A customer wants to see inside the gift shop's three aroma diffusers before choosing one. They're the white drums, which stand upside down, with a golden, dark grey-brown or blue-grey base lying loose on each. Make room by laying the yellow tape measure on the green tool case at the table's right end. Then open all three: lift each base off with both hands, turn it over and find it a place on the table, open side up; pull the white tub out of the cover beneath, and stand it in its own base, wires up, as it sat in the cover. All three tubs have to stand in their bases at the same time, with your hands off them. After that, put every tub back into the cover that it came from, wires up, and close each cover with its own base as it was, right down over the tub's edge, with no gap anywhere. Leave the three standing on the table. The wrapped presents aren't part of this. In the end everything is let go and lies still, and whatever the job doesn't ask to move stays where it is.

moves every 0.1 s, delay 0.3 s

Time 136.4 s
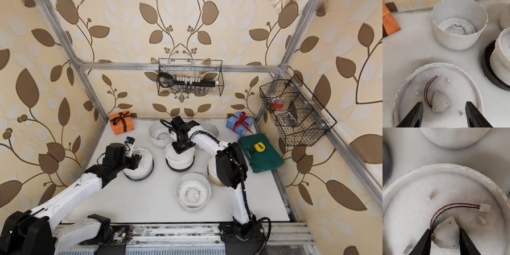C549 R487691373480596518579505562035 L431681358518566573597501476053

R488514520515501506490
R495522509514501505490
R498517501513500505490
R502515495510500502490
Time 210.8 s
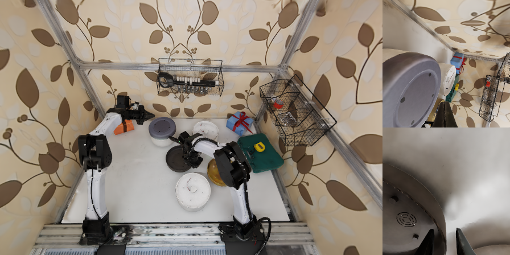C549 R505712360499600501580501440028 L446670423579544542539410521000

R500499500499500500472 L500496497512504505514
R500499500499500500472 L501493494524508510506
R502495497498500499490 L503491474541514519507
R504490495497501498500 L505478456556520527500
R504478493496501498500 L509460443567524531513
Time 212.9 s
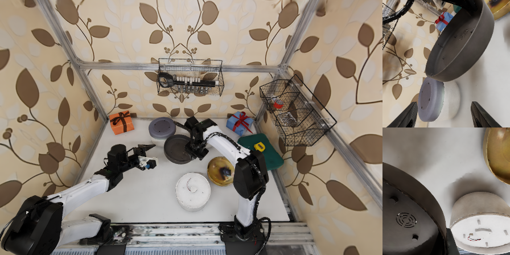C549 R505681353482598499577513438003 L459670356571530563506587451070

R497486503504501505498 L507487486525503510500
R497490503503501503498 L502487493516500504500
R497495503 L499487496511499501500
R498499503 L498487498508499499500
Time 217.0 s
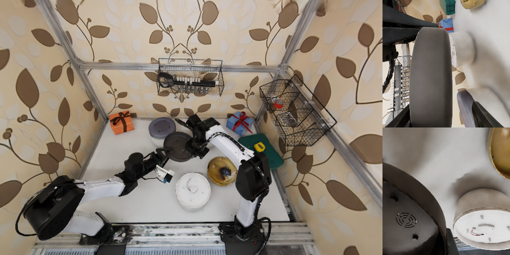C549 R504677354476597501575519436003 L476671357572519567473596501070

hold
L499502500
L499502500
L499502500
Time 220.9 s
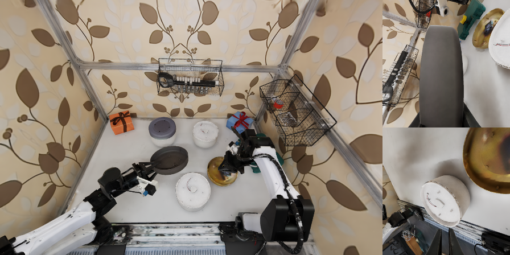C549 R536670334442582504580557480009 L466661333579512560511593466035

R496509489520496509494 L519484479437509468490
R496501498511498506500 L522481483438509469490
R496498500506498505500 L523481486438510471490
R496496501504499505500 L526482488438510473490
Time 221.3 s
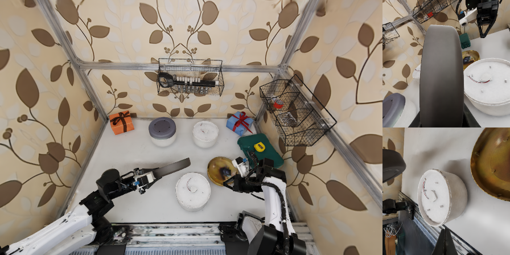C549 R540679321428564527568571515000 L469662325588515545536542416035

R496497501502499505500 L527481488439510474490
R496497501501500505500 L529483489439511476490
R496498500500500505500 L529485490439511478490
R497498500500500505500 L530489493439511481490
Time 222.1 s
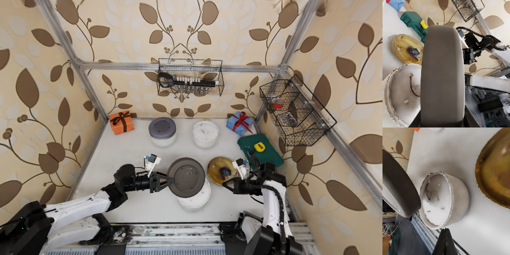C549 R540679321425558531565572523000 L484668320598514516520418446035

L517511498480506494490
L509508499493504496490
L505505499499503498490
L503500498501503498490
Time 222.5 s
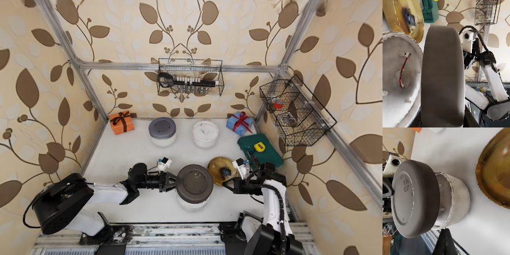C549 R540679321424558531565573523000 L493677320599512503512401496035

L502497497502503499490
L502498497502503499490
L502499497501503500490
L502499497501503500490
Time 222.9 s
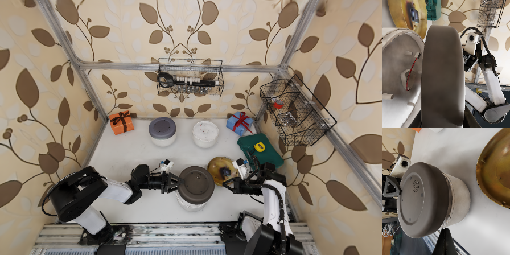C549 R539679321424558531565573522000 L494679321599511502511401501035

L501500497
L501500498
hold
hold
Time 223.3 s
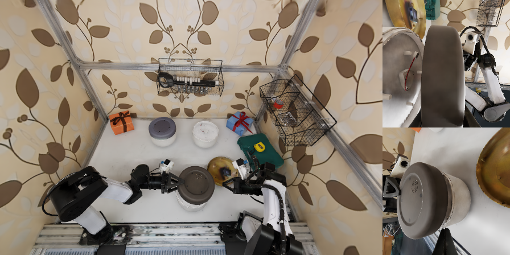C549 R539679321424558531564573522000 L494679321599510501510401501035

hold
hold
hold
hold
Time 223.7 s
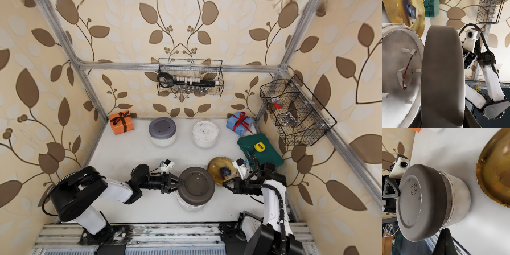C549 R539679321424558531564573521000 L494679320600510499510400500035

hold
hold
hold
hold
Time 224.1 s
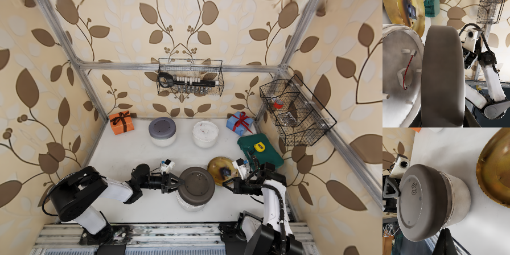C549 R539679321424558531564573521000 L494679320599510499510401500035

R493497506499504501500 L496502500501500503490
R486494512497508502500 L492505499502501506490
R476493507500503501500 L494504499503501504490
R473493503501499500500 L495499501504500500490
R483496504 L497501501503500499490
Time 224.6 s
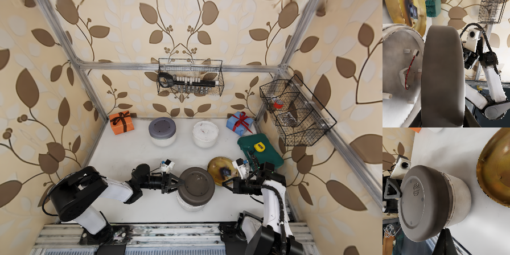C549 R538679321424558531564574520000 L494680320599512499512401500035

R494499507 L497506501501500500490
R502501510500505500500 L498506500
R503502508501503500500 L498503500
R502501507 L498499499
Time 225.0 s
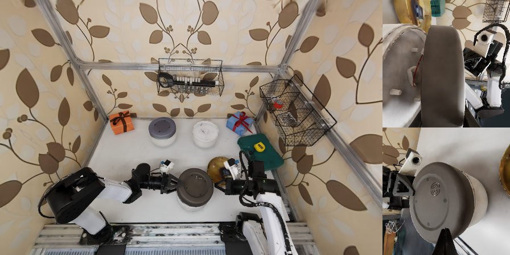C549 R529676318423557528563573525000 L493681320599515498515401498035

R502500507503501499500 L497497500
R502500506 L498497499
R501501504 L498497499
R501501502 L498498499
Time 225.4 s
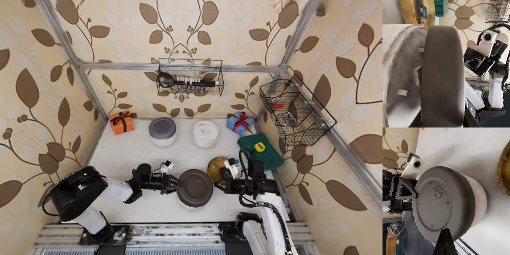C549 R530676320423557529563574522000 L493684320599517498516401499035

L497499499
L497501499
L498502498
L499501498
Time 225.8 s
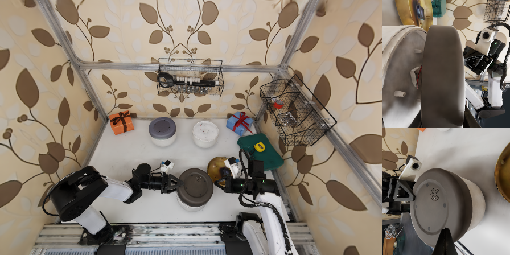C549 R530676321424557531564573523000 L493683320599515498515401498035

hold
hold
hold
R495500506500503501500 L499500499
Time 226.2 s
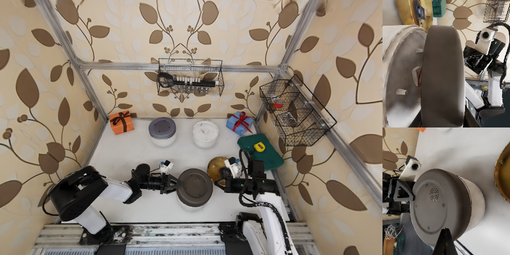C549 R530676321424557531564573523000 L493683320599515499515401498035

R491500512500507501500 L498500500501500501490
R483502512501506501500 L499501500
R478502511501505501500 L499502501502500500490
R477503505501502501500 L498504501
R478505500500500501500 L497506501
R487503501 L497507501499500500490
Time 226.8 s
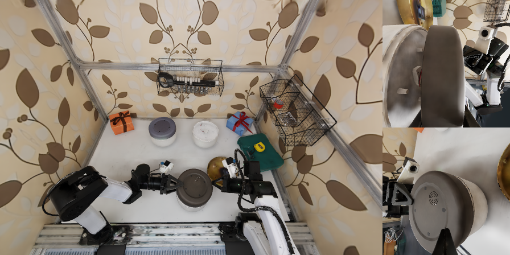C549 R527678322424557531564574520000 L492683320599515498515401497035

R494499504 L498509502
R498496507502503501500 L499507502
R499496505502502501500 L499505502
R498496504 L499503501
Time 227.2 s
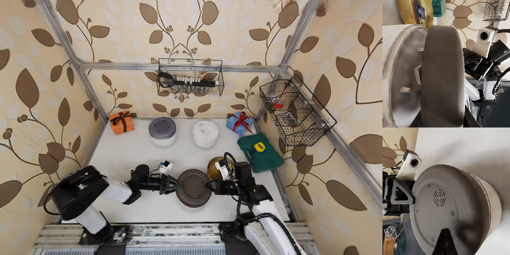C549 R520680320423557529564574522000 L492684320599515498515401496035

R498497503 L499503501
R498497502 L499504501
R499498501 L500503502
L500503502
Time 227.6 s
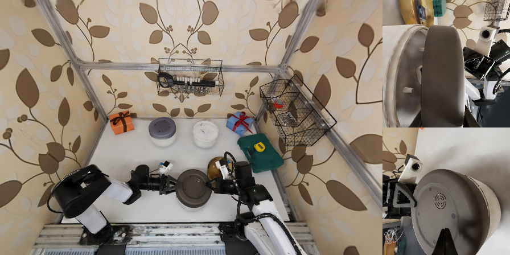C549 R520680321424557531564574521000 L492685320599515498515401496035

L500502501
hold
hold
R496502501501500501500 L498500500498500501490
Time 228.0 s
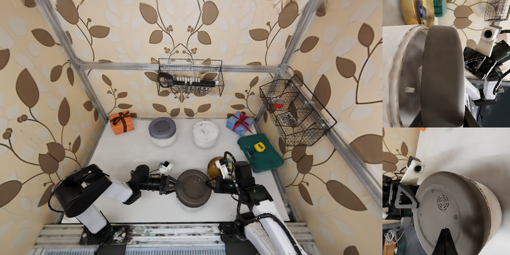C549 R520679322424556531563574521000 L491685320599515498515401496035

R493505504502501501500 L496499500
R494511502 L496498500
R497515502501501499500 L496497500500499501490
R503521498497502497500 L497499499
R506527494493502495500 L497501499
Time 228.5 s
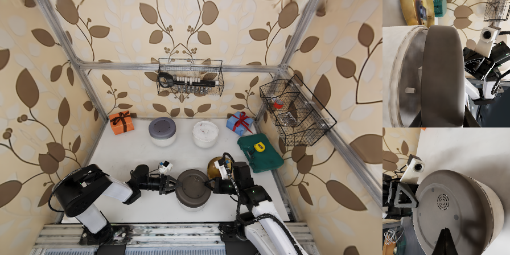C549 R518681321423556531563575522000 L491685320599515498515401497035

R506521495493502496500 L498501499500499501506
R506521494493502496500 L498500499
R506520494492502495500
R506520494492502495500
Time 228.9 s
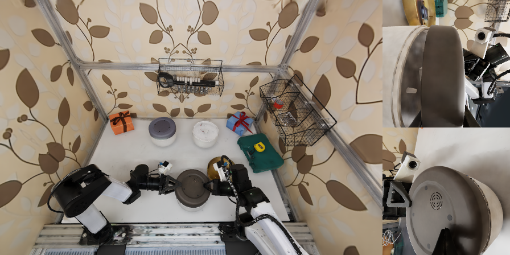C549 R518684321423556531563574522000 L491685320599515498515401497035

R506520494492502495500
R506520494492502495500 L499500499499500502514
R507520494492502495500 L499500498498500503511
R506519494492503495500 L496503497498500505507
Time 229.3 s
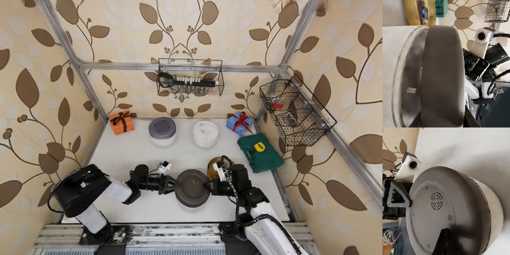C549 R518684321423555531563575523000 L490686320599515498515401497035

R506519494492503495500 L494508497498501508500
R506519494492503495500 L491508497499501508500
R505519494492503495500 L489508498499502508500
R505518494493503495500 L486505498500502506500
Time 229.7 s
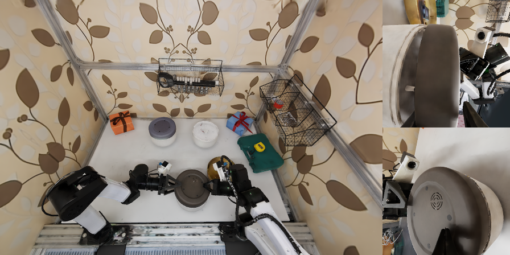C549 R518684321423555531562575523000 L490685320598517498517402498047

R505518494493503495500 L485502498500503505500
R505519494493503495500 L483500497500503503500
R505519494493502495500 L481500497500503501500
R505519493493502495500 L479502496499503501500
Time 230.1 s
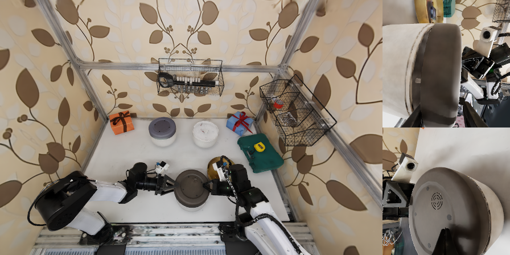C549 R517685321422555531562575522000 L486686320597523499523403498047

R505520493493502495500 L478503495499503501500
R504515494494502495500 L479504496499502501500
R503513494495501496500 L481506496498501501500
R504514494494501496500 L487508495496501502500
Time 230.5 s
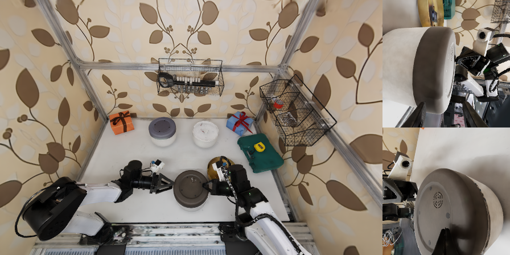C549 R517685322422555531562575522000 L481685321597524499524403496047

R504514494494501496500 L493508494496502502500
R504514494494501496500 L497507493496503502500
R504514494494501496500 L498507494496502502500
R504514494494501496500 L499506495496502502500
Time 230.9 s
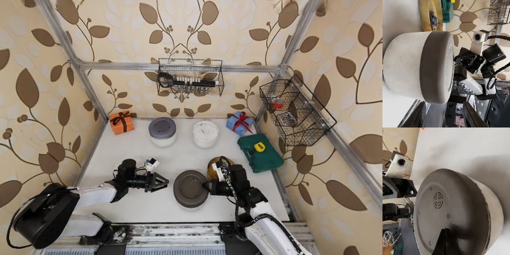C549 R517685322423555532562575523000 L475683322597523502523403494047

R504513494494501496500 L499505496497501501500
R504513494494501496500 L499504497497501501500
R504514494494501496500 L500503498
R504514494494501496500 L500503498
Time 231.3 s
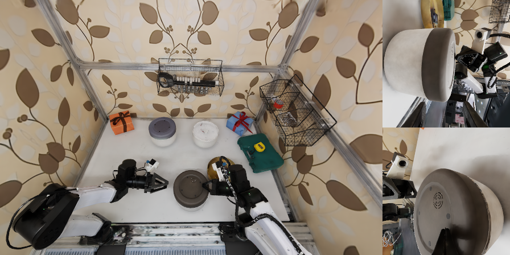C549 R517685322423555532562575523000 L475684321597524500524403495047

R504513494494501496500 L500502499
R504513494494501496500
R504514494494501496500
R503509494495501497500 L498501497497500501500
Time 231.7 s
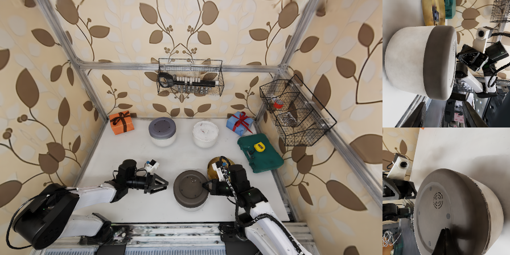C549 R517685322423555532562575523000 L474685320597524499524403496047

R502504495496500498500 L495500495495501502500
R503492493495500498500 L493490495496501502500
R503481491494499497500 L492479497
R509469493495500493514 L495473502503500499500
R513457498499500491506 L498473507505500498500
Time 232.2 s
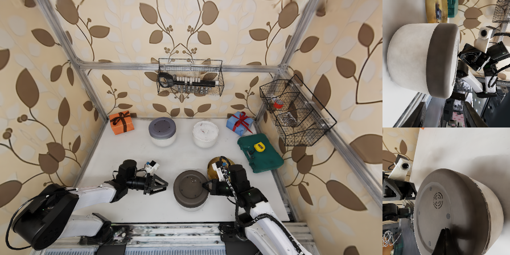C549 R517685322423555532562575523000 L474686320597525498525403499047

R534467515501505481505 L500483505503500499500
R555486527500509471500 L500490504
R569506535496512464509 L501492503
R572514536493509463508 L501491504503500498500
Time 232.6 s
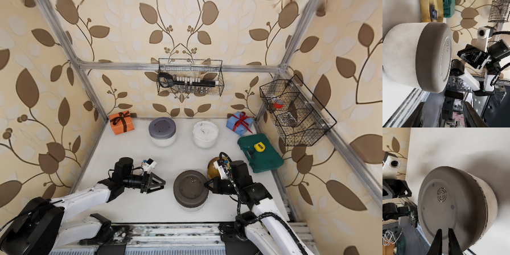C549 R520678321429564530570570516006 L472680319597525498525403499047

R569517536491505465510 L501490504504500498500
R568518538490503466506 L501490505504500498500
R564522538489500470509 L501490504504500498500
R562525538487499472506 L501492504503500499500
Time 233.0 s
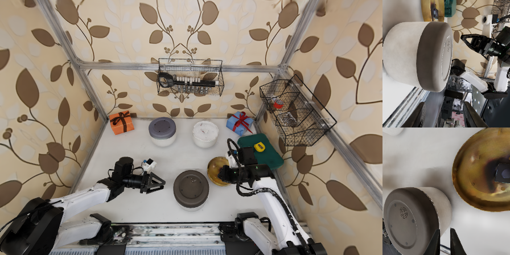C549 R540682332460586530590543498014 L472680319597526498526403500047

R555526535487498478507 L501496502
R548524533488498482500
R533515527493498489500
R522507524497499494500
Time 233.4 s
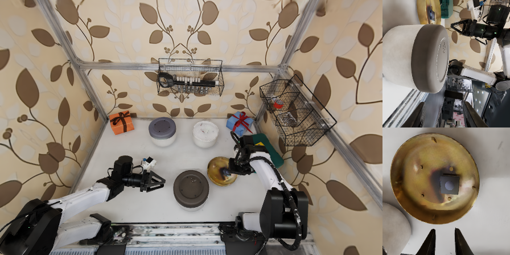C549 R559694343489599511599512490025 L472677320597524499524403497047

R511498517
R506493514503500500500
R503491511504500500500
R502491511504500501500
